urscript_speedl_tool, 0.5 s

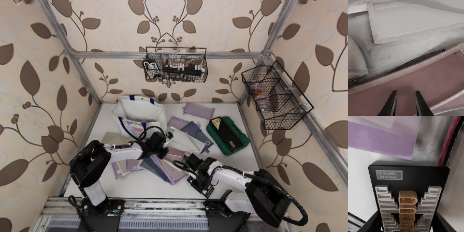R 137 880 237, 0 100 0, 66 0 75, 64. L -57 847 427, 41 82 40, 70 0 -71, 25. Camera 896, -1 78 63, 100 1 0

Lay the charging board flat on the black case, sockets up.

speedl(in_tool([-0.068, 0.082, -0.005, 0.01, 0.00, -0.31]), a=5) # right
rq_move(114) # right
speedl(in_tool([-0.004, 0.000, 0.006, 0.00, 0.00, 0.00]), a=5) # left
rq_move(190) # left
